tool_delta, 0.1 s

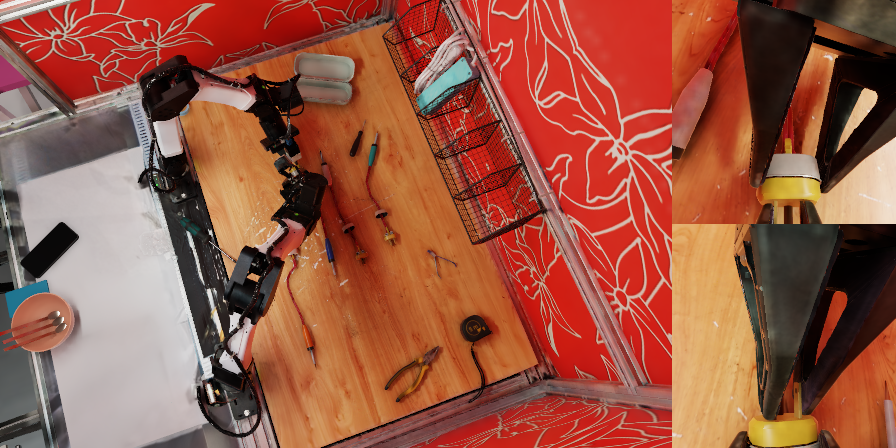R -103 1362 513, -21 55 81, 86 -30 42, 34. L -117 1356 543, 37 70 -61, -85 -2 -53, 14. Camera 1400, 1 97 26, 100 -1 0

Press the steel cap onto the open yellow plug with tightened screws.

R507497496500502498489 L508504502498504502486
